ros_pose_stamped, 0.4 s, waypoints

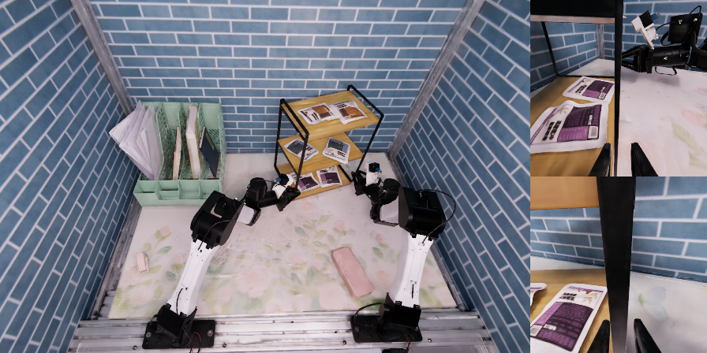R 564 -343 71, 94 32 -11, 32 -95 -2, 21. L 467 -78 73, 33 -94 -11, -94 -33 2, 16. Camera -141 80 898, 64 -4 -77, -3 -100 2
right_pose: {position: {x: 0.5636, y: -0.3432, z: 0.0713}, orientation: {x: -0.735, y: -0.117, z: -0.658, w: 0.116}}
right_gripper: {position: 0.0215}
left_pose: {position: {x: 0.4672, y: -0.0777, z: 0.0731}, orientation: {x: 0.611, y: -0.426, z: 0.541, w: 0.390}}
left_gripper: {position: 0.0160}

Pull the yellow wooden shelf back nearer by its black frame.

right_pose: {position: {x: 0.5634, y: -0.3409, z: 0.0713}, orientation: {x: -0.732, y: -0.120, z: -0.661, w: 0.112}}
right_gripper: {position: 0.0071}
left_pose: {position: {x: 0.4703, y: -0.0764, z: 0.0734}, orientation: {x: 0.613, y: -0.424, z: 0.544, w: 0.386}}
left_gripper: {position: 0.0011}
